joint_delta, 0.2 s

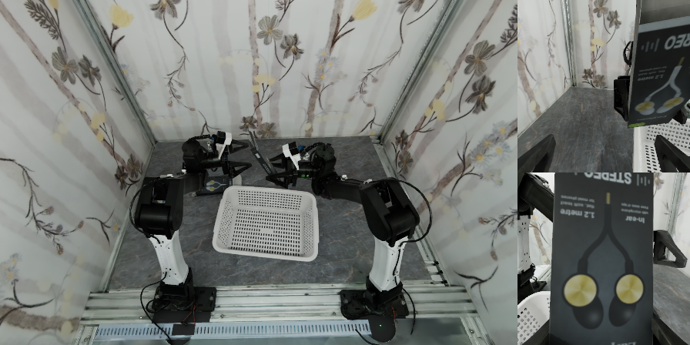R joints 24 112 65 51 -68 9, 363 31 229, -4 100 2, 99 4 -9, 69. L joints -3 110 62 60 75 -14, 420 114 242, 17 -98 3, -99 -17 3, 94. Camera -155 44 883, 61 3 -79, 2 -100 -2

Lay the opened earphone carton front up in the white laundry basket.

R517424459315566360490 L537467492265443703501
